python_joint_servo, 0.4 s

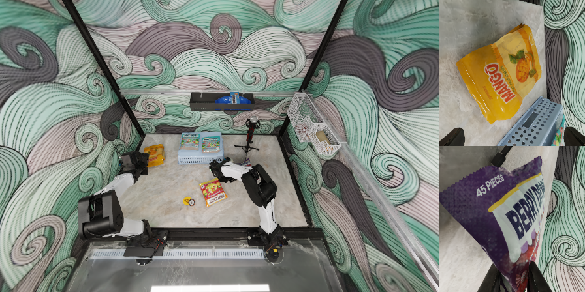R joints 39 115 74 -59 55 21, 342 -201 88, 46 -69 -56, 16 -55 82, 22. L joints 15 83 44 1 5 -73, 393 393 132, 78 11 -62, 63 -14 77, 82. Camera -118 -49 894, 64 -1 -77, -1 -100 1
right.servo_j([0.686, 2.004, 1.299, -1.028, 0.959, 0.373])
right.gripper.move(0.022)
left.servo_j([0.257, 1.441, 0.761, 0.014, 0.086, -1.273])
left.gripper.move(0.082)

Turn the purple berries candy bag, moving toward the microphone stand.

right.servo_j([0.597, 2.160, 1.384, -1.301, 0.926, 0.600])
right.gripper.move(0.000)
left.gripper.move(0.083)
